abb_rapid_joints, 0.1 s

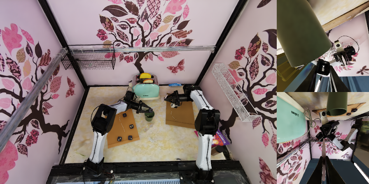R joints 2 136 123 -78 -80 89, 456 -123 214, -3 98 -18, -100 -3 0, 9. L joints -18 127 84 -3 75 -110, 403 0 127, -13 -97 -21, 89 -21 41, 31. Camera -85 39 907, 65 5 -76, 8 -100 0
T_ROB_R: MoveAbsJ [1.9,136.2,123.1,-77.6,-79.9,89.4], vmax, fine, tool0;
T_ROB_R: g_MoveTo 9.0;
T_ROB_L: MoveAbsJ [-18.0,127.3,83.7,-3.0,74.8,-110.2], vmax, fine, tool0;
T_ROB_L: g_MoveTo 30.9;

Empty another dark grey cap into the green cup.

T_ROB_R: g_MoveTo 0.0;
T_ROB_L: MoveAbsJ [-18.2,128.8,86.7,-18.7,79.5,-101.7], vmax, fine, tool0;
T_ROB_L: g_MoveTo 20.1;
